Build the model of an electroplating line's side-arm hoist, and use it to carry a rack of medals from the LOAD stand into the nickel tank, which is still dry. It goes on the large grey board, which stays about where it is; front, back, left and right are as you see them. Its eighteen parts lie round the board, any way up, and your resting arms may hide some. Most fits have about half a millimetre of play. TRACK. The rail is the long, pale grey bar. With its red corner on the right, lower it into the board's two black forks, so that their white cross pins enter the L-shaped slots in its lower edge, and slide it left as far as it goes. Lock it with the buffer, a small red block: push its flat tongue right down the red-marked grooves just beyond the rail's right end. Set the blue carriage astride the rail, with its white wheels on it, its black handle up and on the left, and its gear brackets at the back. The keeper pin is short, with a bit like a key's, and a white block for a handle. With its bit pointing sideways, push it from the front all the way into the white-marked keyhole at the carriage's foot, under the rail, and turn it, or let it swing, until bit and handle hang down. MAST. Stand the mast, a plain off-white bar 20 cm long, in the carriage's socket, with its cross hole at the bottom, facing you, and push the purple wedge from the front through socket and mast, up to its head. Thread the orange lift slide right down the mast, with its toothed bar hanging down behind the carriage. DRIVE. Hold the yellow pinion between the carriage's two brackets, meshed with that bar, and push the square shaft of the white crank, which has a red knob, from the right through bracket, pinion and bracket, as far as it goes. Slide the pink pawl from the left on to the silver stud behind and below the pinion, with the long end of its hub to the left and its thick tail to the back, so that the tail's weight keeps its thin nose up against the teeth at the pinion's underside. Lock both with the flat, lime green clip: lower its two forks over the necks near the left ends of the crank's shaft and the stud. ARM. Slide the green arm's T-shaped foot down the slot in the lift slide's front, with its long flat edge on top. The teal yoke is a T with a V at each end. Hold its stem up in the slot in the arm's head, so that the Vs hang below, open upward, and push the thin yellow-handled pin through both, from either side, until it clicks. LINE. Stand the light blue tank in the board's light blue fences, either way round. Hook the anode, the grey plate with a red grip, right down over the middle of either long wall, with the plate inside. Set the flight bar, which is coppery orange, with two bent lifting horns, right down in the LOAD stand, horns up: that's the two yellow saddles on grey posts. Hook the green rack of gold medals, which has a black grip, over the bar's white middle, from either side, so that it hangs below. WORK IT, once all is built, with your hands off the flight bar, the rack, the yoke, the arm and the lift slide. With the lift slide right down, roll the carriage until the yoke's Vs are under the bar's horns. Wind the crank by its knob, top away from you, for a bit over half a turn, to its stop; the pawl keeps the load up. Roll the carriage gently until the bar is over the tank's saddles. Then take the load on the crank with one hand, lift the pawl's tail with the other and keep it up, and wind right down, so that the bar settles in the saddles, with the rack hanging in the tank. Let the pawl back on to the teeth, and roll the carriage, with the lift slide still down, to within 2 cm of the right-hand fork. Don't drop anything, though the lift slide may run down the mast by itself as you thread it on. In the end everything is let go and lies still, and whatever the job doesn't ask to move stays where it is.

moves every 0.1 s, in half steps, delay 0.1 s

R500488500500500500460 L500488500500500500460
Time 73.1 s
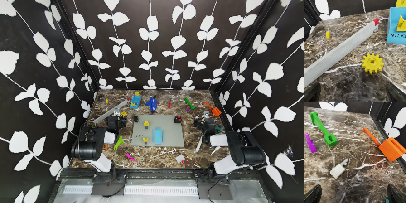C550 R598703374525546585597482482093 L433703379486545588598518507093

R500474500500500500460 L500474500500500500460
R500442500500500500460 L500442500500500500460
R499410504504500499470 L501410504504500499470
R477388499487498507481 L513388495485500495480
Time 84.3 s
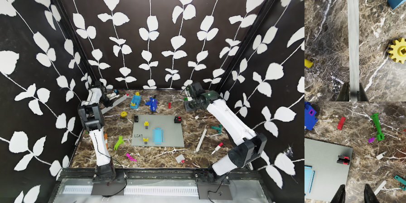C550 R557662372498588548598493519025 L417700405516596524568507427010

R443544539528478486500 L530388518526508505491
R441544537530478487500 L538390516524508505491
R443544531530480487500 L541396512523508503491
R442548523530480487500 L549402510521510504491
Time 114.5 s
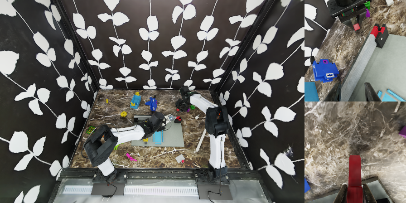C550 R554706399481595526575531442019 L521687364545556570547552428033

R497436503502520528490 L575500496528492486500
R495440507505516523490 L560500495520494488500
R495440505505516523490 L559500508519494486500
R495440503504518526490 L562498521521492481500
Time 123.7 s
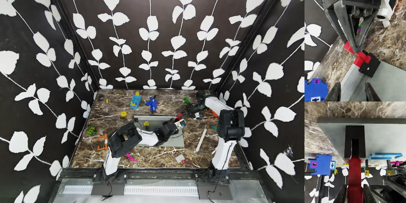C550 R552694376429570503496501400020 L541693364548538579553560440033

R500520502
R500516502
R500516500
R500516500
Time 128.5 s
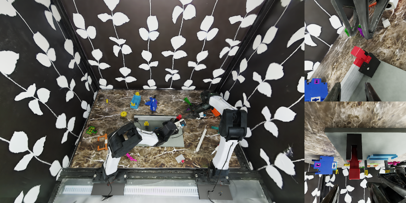C550 R560692376429570503496500400043 L541693364548538579553560440033

hold
hold
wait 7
L493494495498500500519
L487486488496498501519
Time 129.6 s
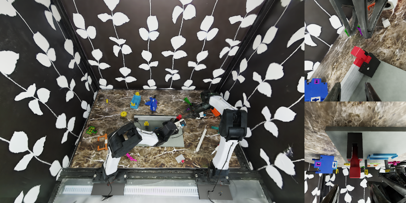C550 R560692376429570503496501400043 L541693364548538579553560440038

L478474503489496496510
L472454520481492490500
L469434556471486482500
L464424590464480475500
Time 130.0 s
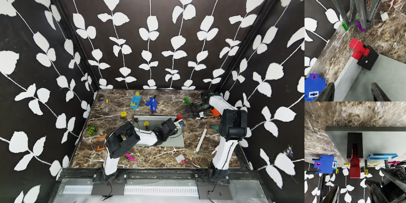C550 R560692376429570503496501400043 L537695364545545577553556436052

L458422607457478470500
L449432603453480471500
L439444589449480472500
L435454579447480473500
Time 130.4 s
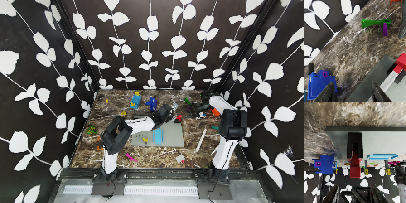C550 R560692376429570503496501400043 L529683384540552575569536438052

L428472567443480473500
L422488558441480474500
L418502544439480474500
L416506537439480474500
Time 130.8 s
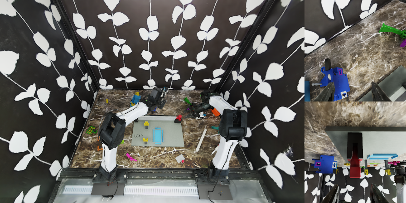C550 R560692376429570503496501400043 L516674400539562568582511443052

L423516525442480476500
L428526518444480475500
L444550504447482481500
L456566497450484484500
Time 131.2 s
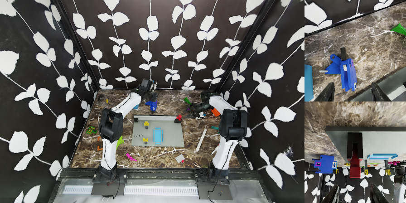C550 R560692376429570503496501400043 L502676408538574556589487456052

L476570491459490490500
L489564488468494493500
L498544490479498496500
L501526496487500497500
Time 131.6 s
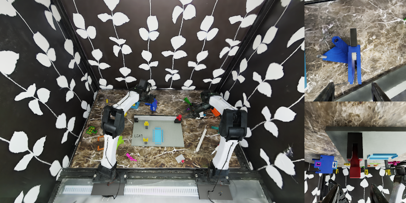C550 R560692376429570503496501400043 L497689407537583542591476466052

L500508500493500497500
L500494502
L499488504
L499486506
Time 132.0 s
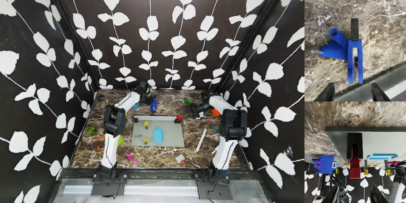C550 R560692376429570503496500400043 L497692406537585538591475467052

L499486506
L499486506
L499490504
hold
hold
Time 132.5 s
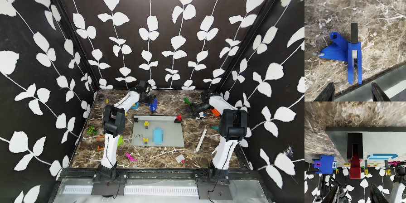C550 R560692376429570503496501400043 L497691407538584539591474467052

hold
hold
hold
L506510507
L511522512
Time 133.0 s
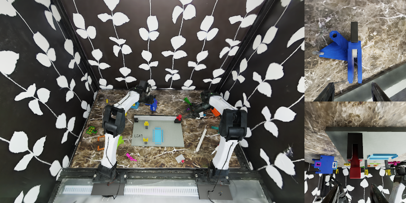C550 R560692376429570503496501400043 L497691407538584538591474467052

L518534517
L523540520
L520524518
L518514519507500496500
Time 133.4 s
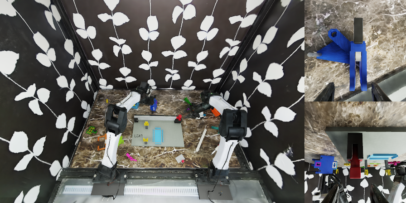C550 R560692376429570503496501400043 L498697409537586536591473469052

L520508518507500496500
L523508520508502498500
L521510514506502499500
L521512510
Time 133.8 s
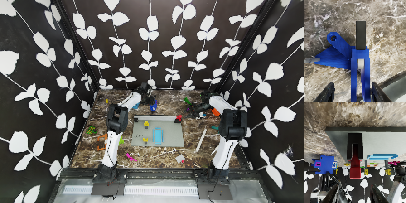C550 R560692376429570503496501400043 L499700411538585537591473469052

L520508508
L521508510506502499500
L519510512
L519510512
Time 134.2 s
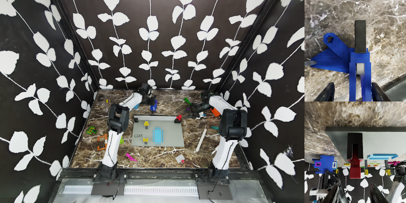C550 R560692376429570503496501400043 L500702412538585537591473469052

L517504511
L516498507
L515494505
L513494505
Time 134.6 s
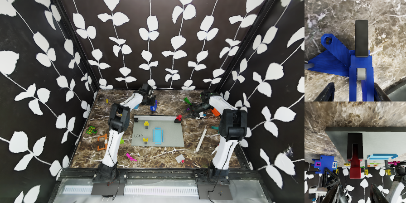C550 R560692376429570503496501400043 L501704412538585537591473468052

L513494505
L511494506
L511496504
L507498503
hold
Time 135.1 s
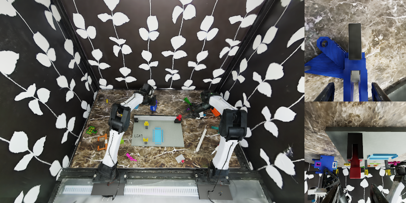C550 R560692376429570503496501400043 L503703413539584538590473467052

hold
L496502501
L496502499
L496502499
L496502499
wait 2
L500502498498500500460
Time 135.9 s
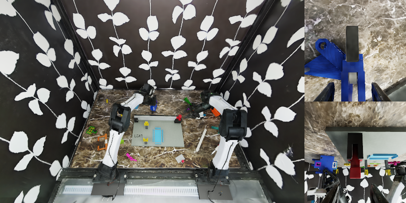C550 R560692376429570503496501400043 L503703413539584538590473467052

L500502498498500500460
L500502498498500500466
L500502498500500500474
L500502498500500500474
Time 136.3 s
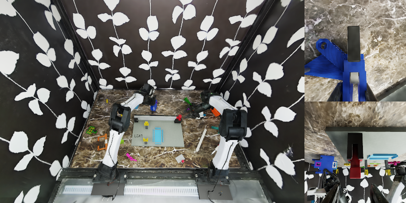C550 R560692376429570503496501400043 L503703413539584539590473467027

L500502498498500500474
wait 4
R502490500502496500521 L500488498
R504480499503494497521 L498476498
R495466497511486496511 L496448493500502498490
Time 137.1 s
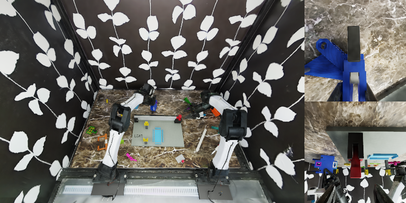C550 R560691376429570504496501400058 L503703413539584538591473467027

R488458490515478493500 L498420490503506493490
R474448485524470489500 L498390472509516484490
R459438480530462485500 L499360455513524473490
R447430475535456484500 L492336434519532463490
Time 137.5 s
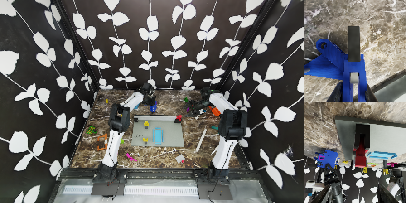C550 R558686378430572503505510401063 L502701409539586532590471467027

R445420471541454483500 L488326425524536458490
R446414467545454482500 L492338414527540455490
R447412464548454484500 L497354411529544455490
R449412462548454486500 L501370402531546454490
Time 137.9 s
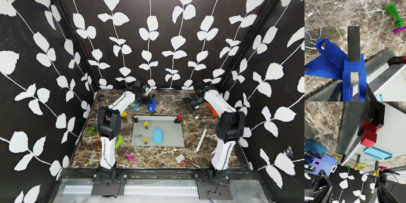C550 R547677376435576501529526408063 L497682397556578529580459456027

R451416462548454486500 L502374397535546454490
R450416458548456486500 L501378391538546451490
R451416455548456487500 L501378389542546450490
R453414451551456489500 L502384385544544449490
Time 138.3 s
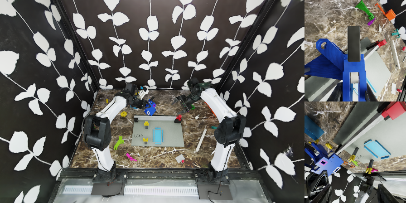C550 R536666371438579502550542424063 L494672380573565523564449442027

R454412449553456489500 L503390381546544449490
R456414448553456491500 L507402374548544449490
R456416448551456491500 L509410369551544450490
R463426451548462494500 L514422374551542452490
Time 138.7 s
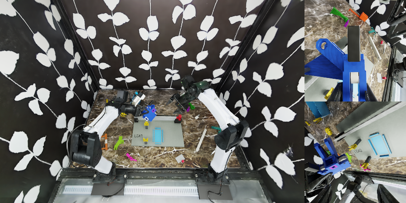C550 R526655363440580505567553449063 L492663362586547517544447428027

R470434455546466494500 L519430381550540455490
R477446460540472495500 L528442402546536459490
R479450470538476498500 L535450417541532464490
R481462479533482499500 L540452440534526470490
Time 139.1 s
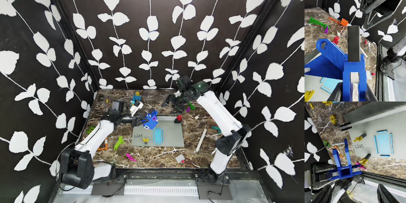C550 R519649356441581507576558471063 L494660346595531511526452416027

R483470489529486500500 L538452459529520475490
R489474498523492501500 L524452476524514480490
R497476503519496502500 L513456483521510483490
R501476504517498504500 L505460485519508486490
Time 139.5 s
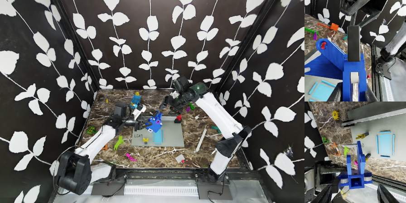C550 R516648354442581508579558479063 L499659341597524507517456412027

R501476504517498504500 L502466481518508488490
R501476504515498505500 L502466479518508490490
R502480500513498503500 L502468479516510490490
R502488500509498502500 L502472483514508491490
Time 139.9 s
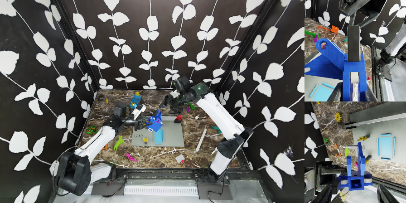C550 R516646354441580512578560482063 L499657341597521508516458411027

L502484489509506494490
R498504502 L501494494505504497490
R498506500
R500504500
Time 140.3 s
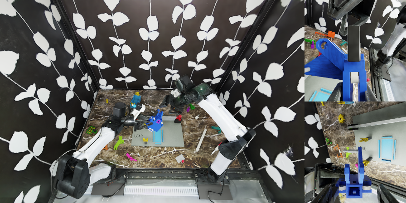C550 R517644354440579514578561485063 L499654339598517505511462408027

R500504500
hold
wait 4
R492510500
R485518499500502498500
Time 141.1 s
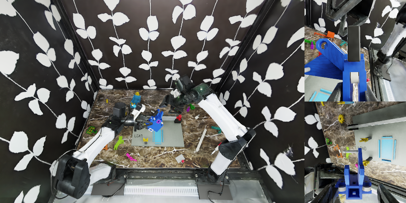C550 R517644354440579514578561485063 L499654339598517505511462408027

R482524502
R480522504
R484516510
R486514511
